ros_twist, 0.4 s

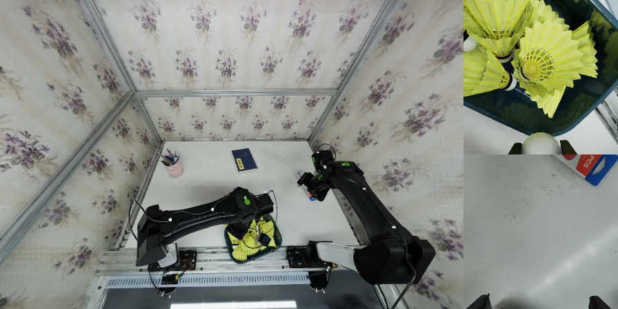R 248 -308 164, 19 0 -98, -70 -70 -13, 67. L 93 13 144, -4 0 -100, -82 58 3, 25. Camera -58 53 791, 65 -2 -76, -2 -100 1

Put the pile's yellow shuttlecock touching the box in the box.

right_twist: {linear: {x: 0.000, y: 0.000, z: 0.000}, angular: {x: 0.00, y: 0.00, z: 0.00}}
right_gripper: {position: 0.068}
left_twist: {linear: {x: -0.105, y: -0.058, z: -0.032}, angular: {x: 0.13, y: -0.21, z: 0.34}}
left_gripper: {position: 0.014}
